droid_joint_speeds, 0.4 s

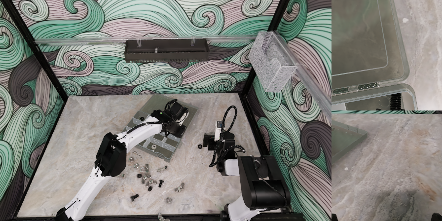R joints 1 90 23 40 1 0, 387 -309 76, 90 -2 -44, -2 -100 1, 93. L joints -45 148 134 -47 -1 -9, 431 -135 48, 35 -34 -87, -60 -79 7, 20. Camera -131 -66 881, 65 0 -76, -2 -100 -2

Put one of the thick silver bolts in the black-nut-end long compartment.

[0.00, 0.00, 0.00, 0.00, 0.00, 0.00, 0.00, -0.01, -0.11, 0.11, -0.14, 0.00, 0.06, 0.78]
